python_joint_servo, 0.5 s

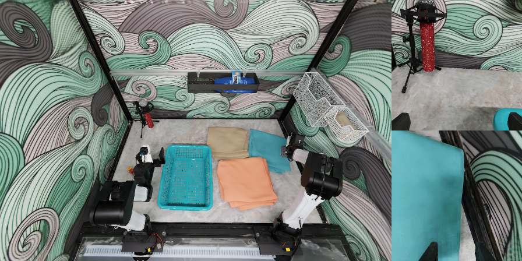R joints -21 111 62 -1 14 -13, 431 -508 46, 51 -45 -73, -31 -89 33, 36. L joints 1 87 12 73 2 -5, 367 301 155, 100 -3 -4, -3 -100 9, 94. Camera -105 63 881, 64 1 -77, 1 -100 -1
right.servo_j([-0.358, 1.930, 1.083, -0.016, 0.238, -0.230])
right.gripper.move(0.036)
left.servo_j([0.012, 1.516, 0.201, 1.276, 0.041, -0.087])
left.gripper.move(0.094)

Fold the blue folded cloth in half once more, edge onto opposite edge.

right.servo_j([-0.365, 1.940, 1.096, -0.021, 0.254, -0.232])
